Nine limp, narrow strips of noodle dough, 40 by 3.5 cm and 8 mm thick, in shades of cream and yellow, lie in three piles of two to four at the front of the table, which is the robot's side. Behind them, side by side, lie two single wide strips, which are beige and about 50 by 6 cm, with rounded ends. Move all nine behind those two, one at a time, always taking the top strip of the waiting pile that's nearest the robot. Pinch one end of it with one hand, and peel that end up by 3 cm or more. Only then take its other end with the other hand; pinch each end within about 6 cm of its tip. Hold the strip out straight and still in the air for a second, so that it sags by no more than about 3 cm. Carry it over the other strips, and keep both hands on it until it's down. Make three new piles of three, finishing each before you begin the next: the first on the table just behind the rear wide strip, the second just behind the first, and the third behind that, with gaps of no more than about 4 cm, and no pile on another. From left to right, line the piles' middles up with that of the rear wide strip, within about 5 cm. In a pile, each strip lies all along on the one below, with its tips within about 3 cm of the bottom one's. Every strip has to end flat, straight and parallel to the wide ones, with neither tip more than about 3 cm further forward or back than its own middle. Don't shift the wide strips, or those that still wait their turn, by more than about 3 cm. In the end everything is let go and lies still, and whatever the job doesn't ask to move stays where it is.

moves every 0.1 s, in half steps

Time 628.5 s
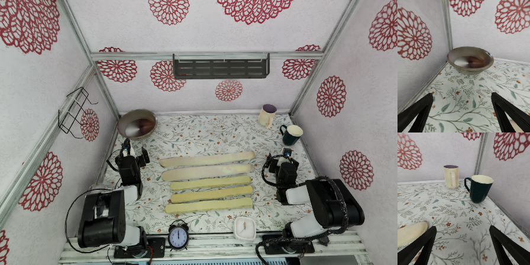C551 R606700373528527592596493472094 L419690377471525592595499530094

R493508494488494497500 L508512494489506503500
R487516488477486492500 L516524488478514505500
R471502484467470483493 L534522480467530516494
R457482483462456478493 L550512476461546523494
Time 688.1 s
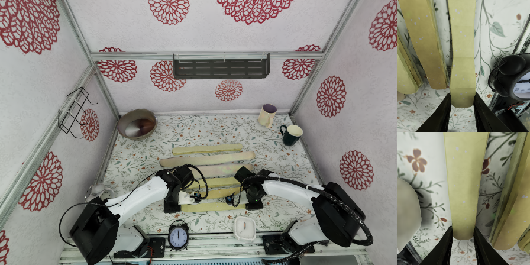C551 R560721321502600498491502600035 L474711315499600498507498400035

R516414486493504494490 L475468493
R507402496499504498490 L470466494
R509408496498504499490 L468468496498504506490
R510432494499504498490 L472478495498504506490
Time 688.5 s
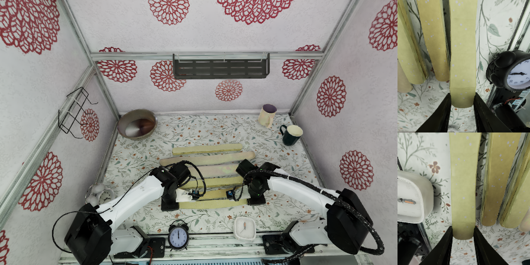C551 R559708322501600500492500600035 L473705316501600499508499400035

R507450496500504500490 L476486496498504506490
R507468496 L483494495498504506490
R507476496 L485498496498504508490
R505482495 L485500496498504508490
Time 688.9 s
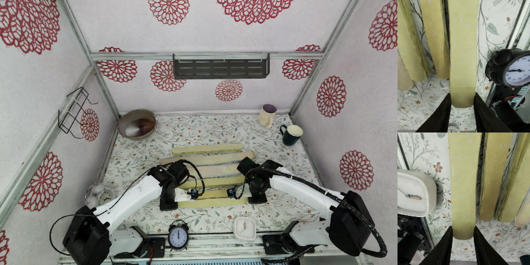C551 R560705322501600500492500600035 L472704316502600499508499400035

R505482497 L485500496498504508490
R505482497 L485500496498504508490
R505482497 L486500496498504506490
R503484497 L488500499
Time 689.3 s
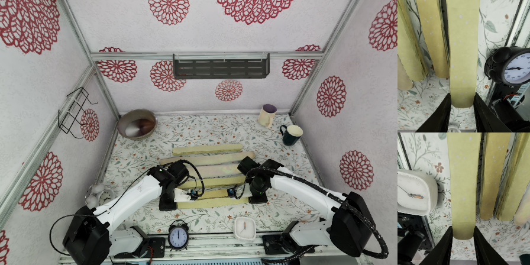C551 R560704322500600500492500600035 L471704315501600498506498400035

R503490497 L490500499
R505498497 L494500500
R504500499 L494500500
L496500501
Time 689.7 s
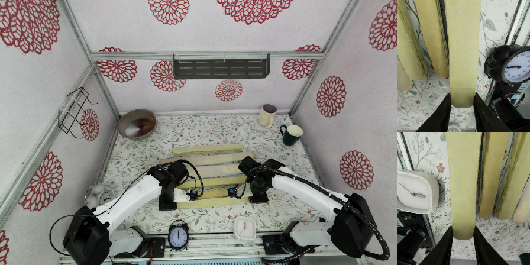C551 R560703322500600500492500600035 L471704315501600498506498400035

L496502501
L496500501
L496500499
hold
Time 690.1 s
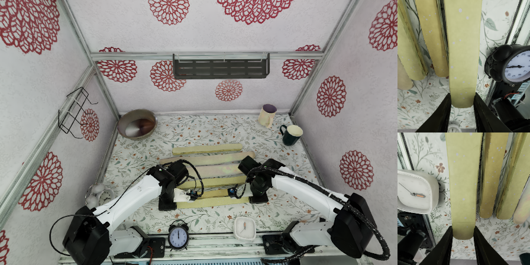C551 R560703322500600500493500600035 L471704315500600498506498400035

hold
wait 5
R500502516502500499490 L500500516502498501490
R497500534504500501490 L502502533504498499490
R496502571508500500490 L502502573510500501490
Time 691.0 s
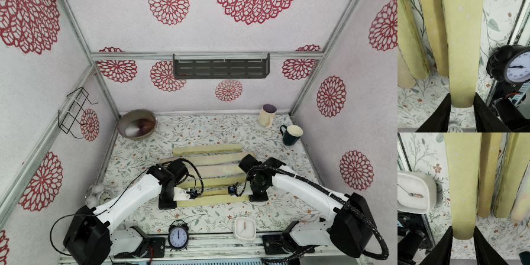C551 R560702325499600501495499600035 L471703318501600499507499400035

R494506602513498499490 L501506606513502499490
R494510633516496500490 L499506638516504500490
R497510654521492499490 L500506659520504501490
R498508667521492497490 L499504669522506502490
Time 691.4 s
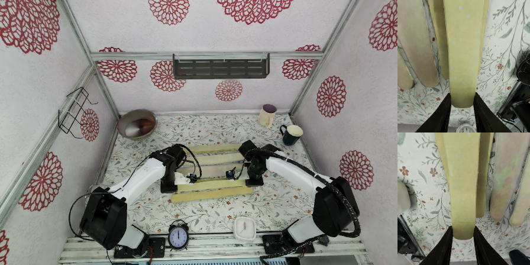C551 R559702343497600505498495600035 L470704337499600504510504401035

R499508671524490496490 L498506673524508502490
R499508671524490494490 L496506673525508500490
R501510670524490494490 L496506675525508500490
R503510670522492495490 L496506675523506500490
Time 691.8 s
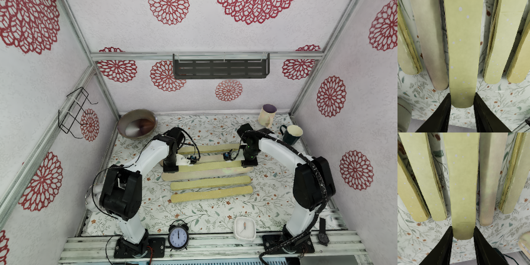C551 R558703369497599514497486599035 L469704362498599512508512401035

R505512671522492495490 L496508675522506502490
R505512669520494495490 L494508672522506502490
R505514663518494494490 L492510672520504501490
R505518656518494494490 L491512667520504501490
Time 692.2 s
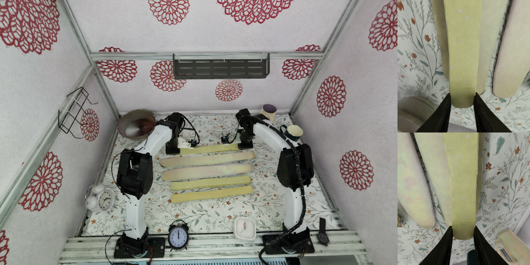C551 R558703395497597523496477597035 L469704388497598521507521402035

R504522650516496494490 L493516661519504499490
R504544621512496495490 L494540627513504499490
R504564594505496495490 L496560596507502498490
R505578551 L496572555499502498490
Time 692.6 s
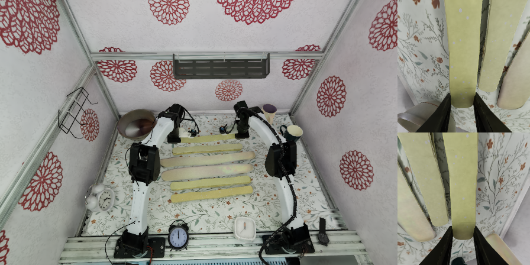C551 R558707412498596527495473596035 L469709406496597525506526404035

R504576534497496497490 L497572534
R503562521 L497558526499502496490
R502552523500498500490 L497548526502500494490
R502544523 L496544524502500494490
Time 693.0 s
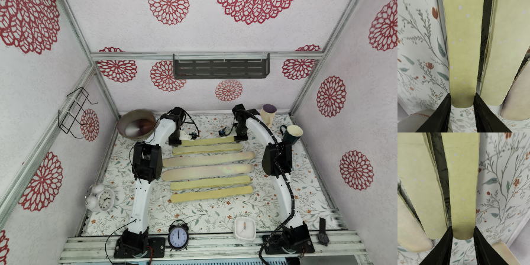C551 R558714413499597523494477597035 L469716406495598521505521402035

R502544523502498501490 L497544526502500492490
R502540523 L497538526504500493490
R502536523 L497534526504500493490
R502530525 L495528526504500493490
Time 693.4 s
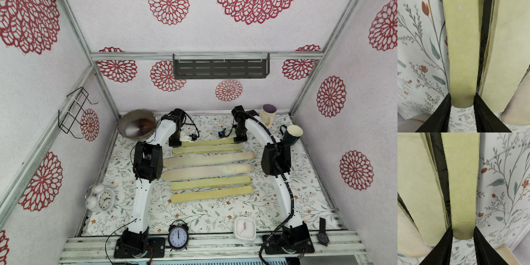C551 R558717412499598521494479598035 L469718406495598519505520402035

R502526525506498502490 L495526526506500493490
R502526525506498502490 L497524528506500493490
R502526525506498502490 L497522528506500491490
R502524525506498502490 L497522526506500493490
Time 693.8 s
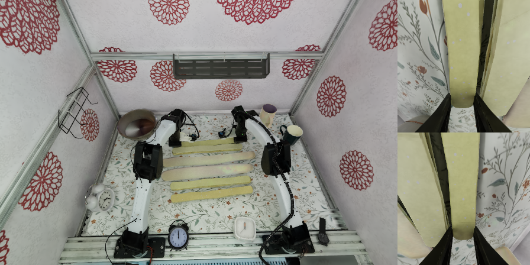C551 R558717413499598521494479598035 L468719406496598519505519402035

R502522525506498502490 L498520524506500493490
R503520521 L499510518505500495490
R504512516 L503502513
R503502511 L502500507
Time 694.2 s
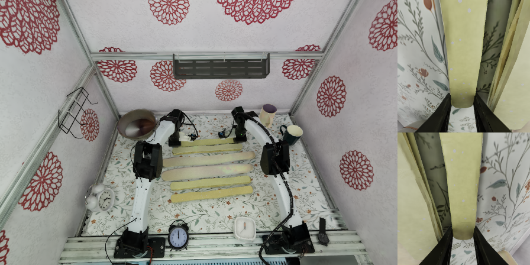C551 R558720415499597522494478597035 L468721408498598521505521402035

R501500504
hold
hold
hold
hold
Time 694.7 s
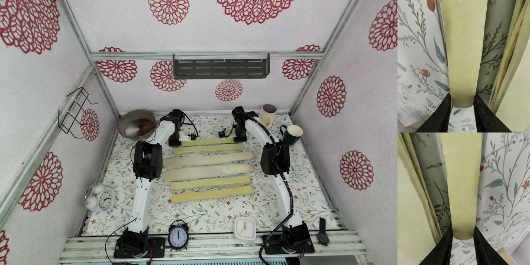C551 R559720416498597523493477597035 L468721409498598522505522403035

R501500498501500498514 L499500498500498500514
R501500498501500498508 L499500498500498500508
L501500498500500500505
R485500494 L510502494
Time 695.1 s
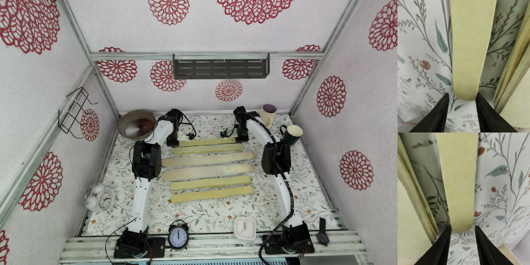C551 R562720416502597524495476597043 L465721410496597522507523403043

R475498493499496504500 L522502493
R477498494499496504500 L520502493
R483498495499496504500 L518502494
R483482494 L517486492
R484468492501496504500 L515472489501502498500
R485424496511496505500 L515428491509502498500
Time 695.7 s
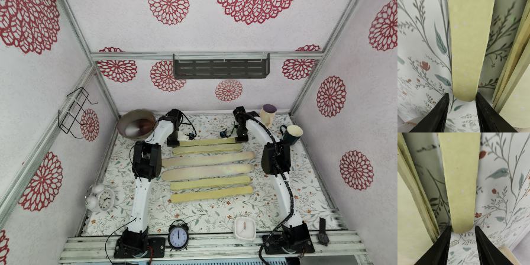C551 R561720416502597523494477597043 L466721409496597522506522403043

R487380501519498505500 L511384497517502498500
R491358464519498505500 L510364461518500496500
R493352430517498506500 L509356426518498496500
R499392384503498503500 L509390380507496496500
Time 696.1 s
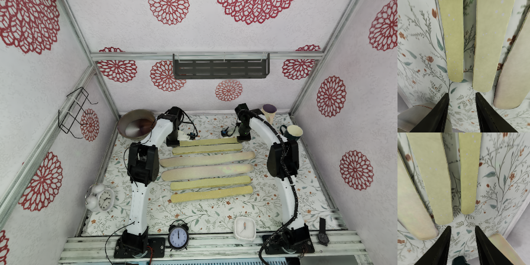C551 R561706407501597526493474596043 L467708399496597523505523403043

R499430369497498503500 L513430363499494496500
R500470357489500501500 L512466352490492497500
R502486352483502502500 L512482350486490496500
R499484353485502502500 L513482348486490496500
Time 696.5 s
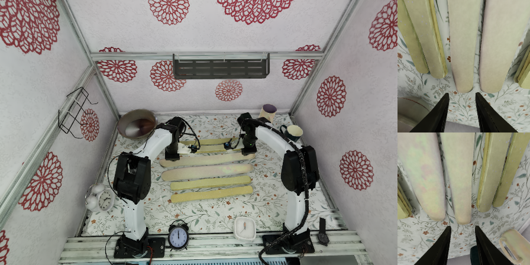C551 R562704382502599516490484598043 L469705373495599514505514401043

R499476355486502505500 L511478346487490495500
R500476351484502504500 L513474346487490493500
R502478350482502504500 L512478342484488492500
R499486355484504504500 L517486349486488492500
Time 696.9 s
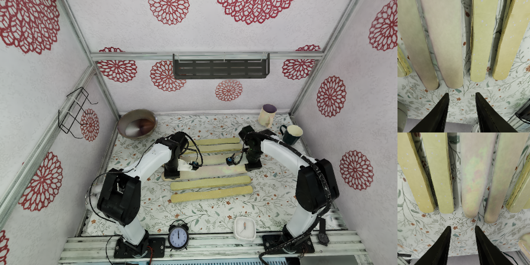C551 R562702358502600508489492599043 L471703348496600505506506400043

R498494357484504504500 L520494354486488490500
R495518393490504506504 L518520391492488490504
R495540426494504507500 L515542425496488491505
R498546460495506503500 L506546462498488493500
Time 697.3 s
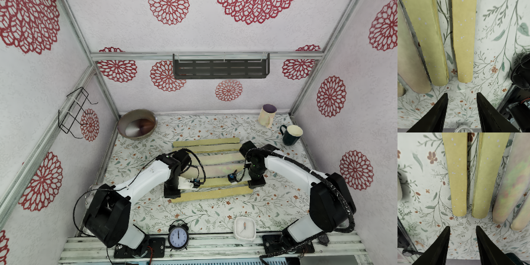C551 R563707340503600500488500599046 L472708328496600498507498400047

R499538479495506503500 L504538485499490496500
R495514497501506504500 L508514502504492493500
R494504500 L509504506504494493500
R494500500 L509498506503496495500
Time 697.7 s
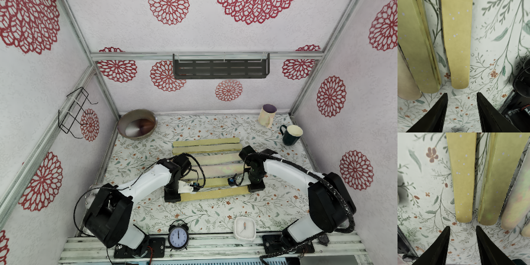C551 R563711338502600500489500599046 L472712327497600497510497400047

R494496498 L507496506503496497500
R497496497 L505496503503496497500
R497496497 L505496503
R499496498 L503496503
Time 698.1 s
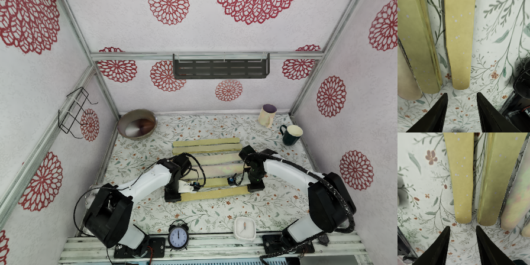C551 R563711338501600500490500600046 L473712327498600498511498401047

R499496498 L504496501
L502496501
hold
hold
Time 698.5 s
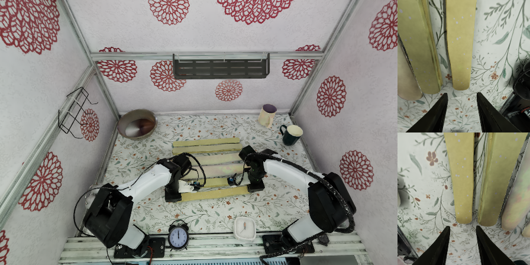C551 R562711338501600500491500600046 L473712327498600498511498401047

hold
hold
hold
R499498502
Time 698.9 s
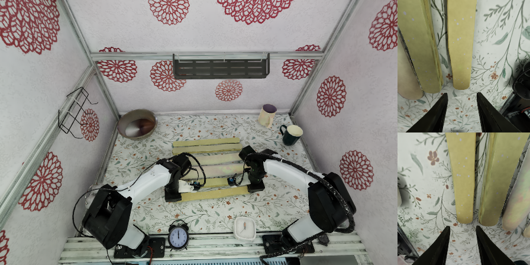C551 R563711338501600499491501600046 L473712327499600499511499401047

R499498504
R499498504 L502510507
R499498504 L505516514503500497500
R499498504 L505530514
R499498504 L502540509
R499498504 L501542504
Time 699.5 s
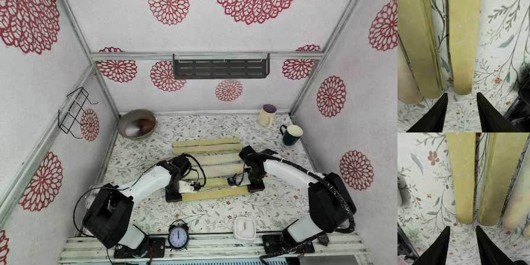C551 R563711338501600499491501600046 L474715328500600500511500401047

L499538504498502501500
L499532504
L499528502
L498522499497502503500
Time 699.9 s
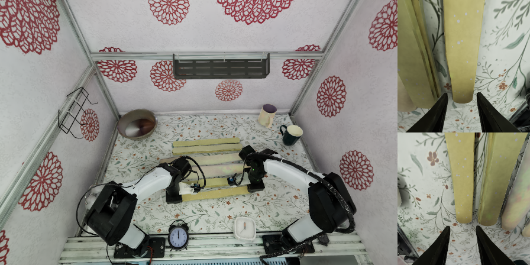C551 R562711338501600500491501600046 L474719328500600500511500401047

L496520499
L496516501
L496514501
L496512501
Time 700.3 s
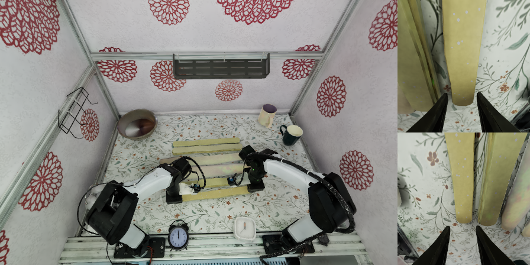C551 R562711338501600500491501600046 L474719328500600500511500401047

L494510498
L494510498
L494510498
L494510498
L496506501
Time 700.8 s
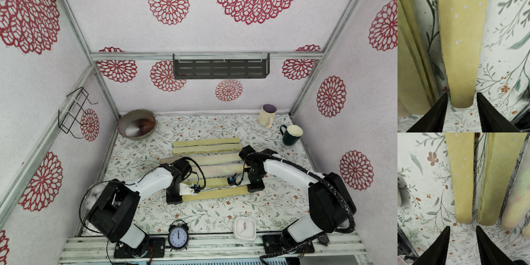C551 R562711338501600500491500600046 L474721328499600499511499401047

hold
hold
hold
hold
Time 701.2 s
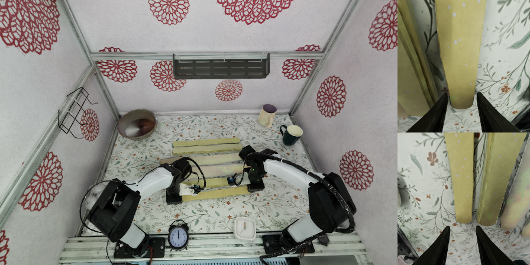C551 R562711338501600500491500600046 L474721328499600498511499401047

L499500502500500500480
L499500502500500500480
L499500502500498500489
L499500502500498500493
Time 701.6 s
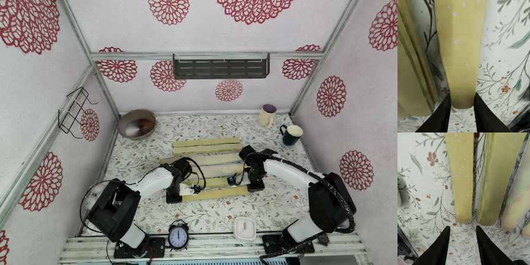C551 R562711338501600500491500600046 L474721328499600498510499401035

L499500502500498500493
L499500502500498500493
L495488495497498503490
L493476488493498504490
R499508504502498501500 L499456489493498504490
R496516509504496501500 L508438492
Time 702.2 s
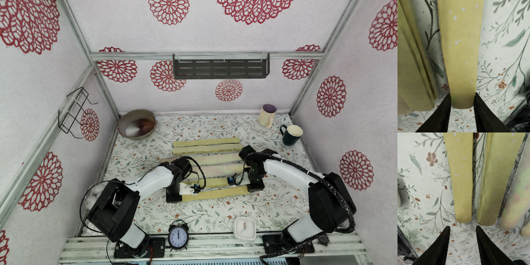C551 R562711339500600501491499600046 L474718328498600497510497401035

R498528508502494501500 L519436499500500500490
R501542502 L526440505505498497490
R506548491497496497500 L521458499
R508552486493496496500 L513470497
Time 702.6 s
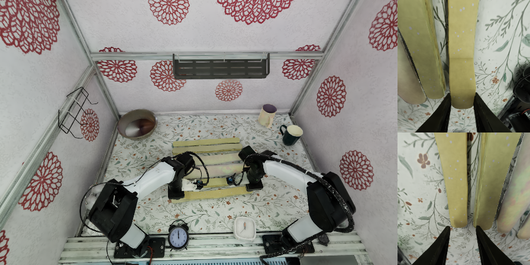C551 R561713340499600504489496599046 L476712329498600497510497401035

R508546486493498496500 L505478495
R507540487493498496500 L503480497
R507536487491498496500 L505480497
R510532484491498496500 L504482499
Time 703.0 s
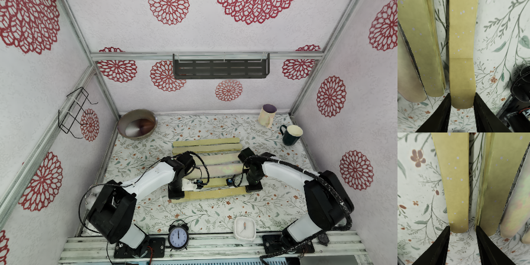C551 R561716340499600504489496599046 L477711329499600498511498401035

R510528484491498496500 L504488499
R509526482491498496500 L500494500
R508524484491498496500 L500500500
R508522484491498496500
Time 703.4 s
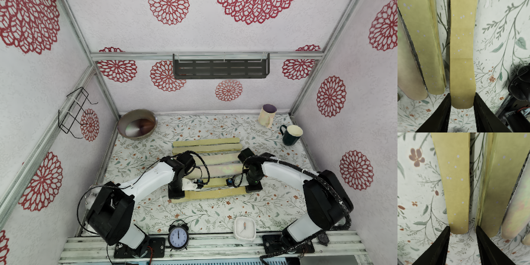C551 R561717340499600504489496599046 L477710329499600498512499401035

R508522484491498496500
R508522484491498496500
R508520486491498496500
R505512489495500497500
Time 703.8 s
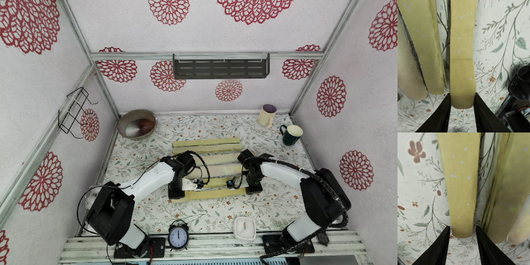C551 R562719339501600500488500599046 L477710329499600498512499401035

R502504494
hold
hold
hold
hold
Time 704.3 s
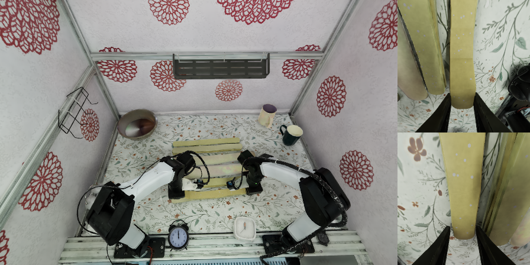C551 R562720338501600499488501599046 L477710329499600498512499401035

R500498500500500500481
R500500500500500500481
R500498500500500500490
R500498500500500500492
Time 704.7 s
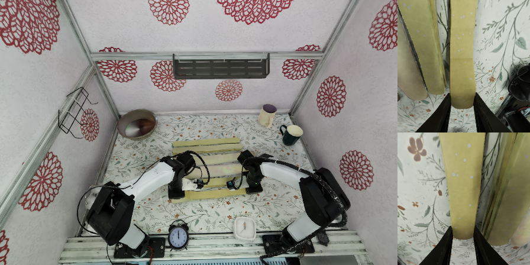C551 R562720338501600499488501599035 L477710329499600498512499401035

R500500500500500500492
R500498500500500500492
R506488493496500499490 L497496497498500501490
R510476486493500496490 L491492496
R512450485493502496490 L483484494
R511424488495502497490 L476478490
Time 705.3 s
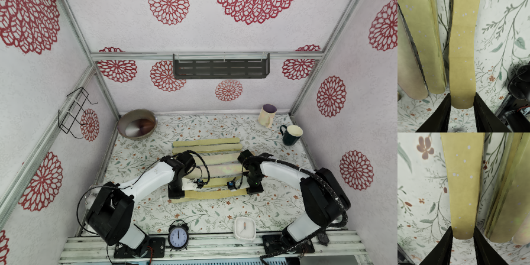C551 R563717337503600497488504599035 L477709329499600499512499401035

R507412498500502500490 L473472491
R506414500502502501490 L471472490
R508436500502502499490 L475480491495504503490
R508452502502502499490 L478488490495504503490
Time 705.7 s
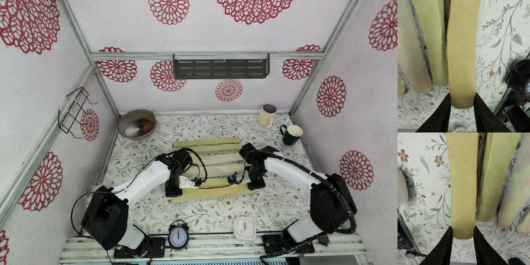C551 R562707338501600499488501599035 L475705329500600500511500401035

R510468503 L482492489495502503490
R510476503 L487494488
R510480503 L487496488
R510482503 L486496490
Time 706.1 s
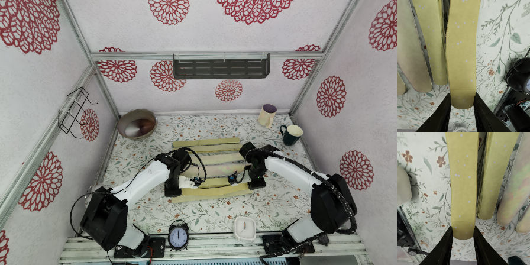C551 R562705338501600498488502599035 L475705329501600500511500401035

R509482504 L486498490
R509484504 L486498490
R507490504 L488498491
R505496503 L489498493
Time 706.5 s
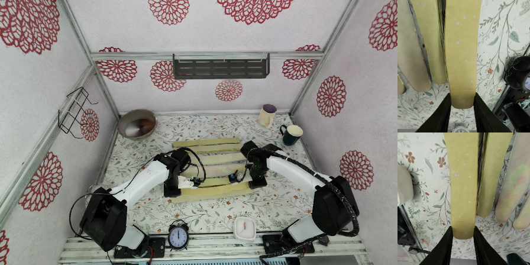C551 R562703338500600499489501599035 L474704328501600499511499401035

R504500501 L493500494
R504500501 L495500497
R504502501 L497500497
R504502501 L497500497
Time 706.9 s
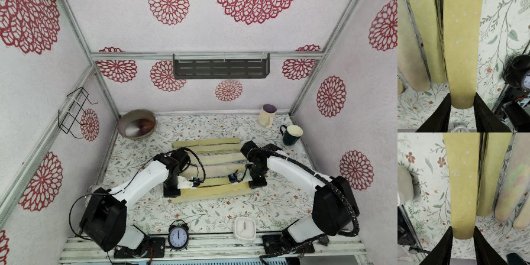C551 R562703338500600499489501599035 L473704328500600498510498401035

R504502501
hold
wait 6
R500502516504500501490 L498502516504500501490
R498502532506502502490 L500502533506500500490
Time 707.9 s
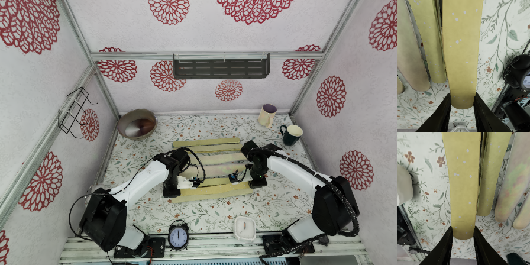C551 R562703339500600500489500599035 L473704328501600498510498401035

R494502569510502501490 L498502572510502501490
R493504597514502502490 L494506604514502502490
R491508628516500500490 L491512636517504505490
R491508646521500499490 L490514657521506506490
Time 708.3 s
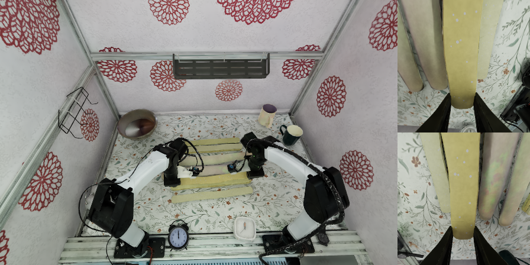C551 R562702353498600505492495600035 L473703343501600503511503401035

R490506659523500500490 L488512666523506506490
R491508659523500500490 L486514670523506506490
R492508657521498499490 L485514670523506506490
R492510657521498499490 L485514670523506506490
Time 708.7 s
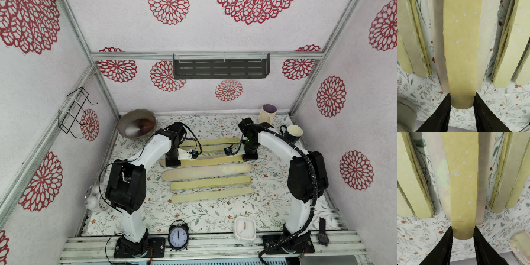C551 R560703377498599514493486599035 L471703368500599513510513401035

R492512655521500499490 L483516669521506506490
R495512652519500499490 L483516669521506506490
R495514647519500499490 L482518663521504506490
R494516641517500498490 L482522655519504505490
